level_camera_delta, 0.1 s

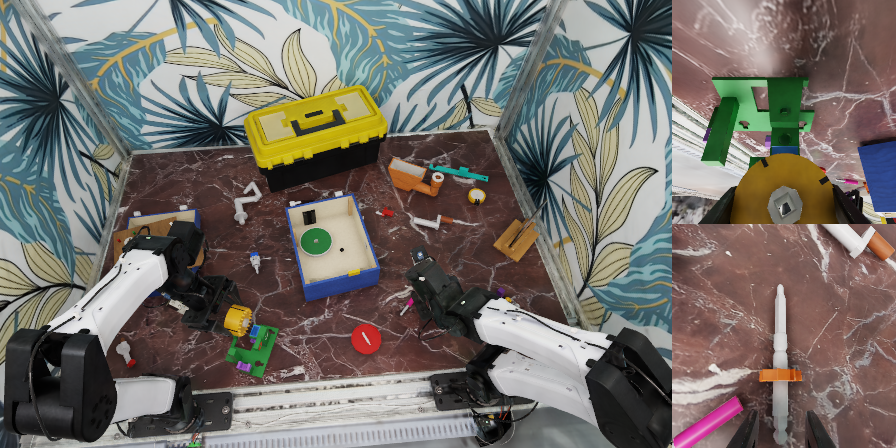R 208 841 373, 6 78 62, 92 -29 28, 32. L -225 784 283, 46 87 -15, 25 3 97, 60. Camera 882, -1 84 55, 100 1 0

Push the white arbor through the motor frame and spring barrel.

R500510503500498499499 L500500500500500500459
